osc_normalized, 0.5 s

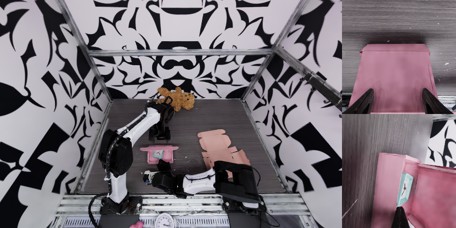R 203 118 47, 82 34 -46, 44 14 89, 0. L 288 118 129, -15 -1 -99, 4 -100 0, 69. Camera -48 65 802, 62 -1 -78, -1 -100 0

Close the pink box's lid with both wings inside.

[0.002, 0.002, 0.000, -0.001, -0.001, 0.006, 1.00, -0.142, 0.026, -0.080, -0.003, 0.000, 0.001, -0.48]
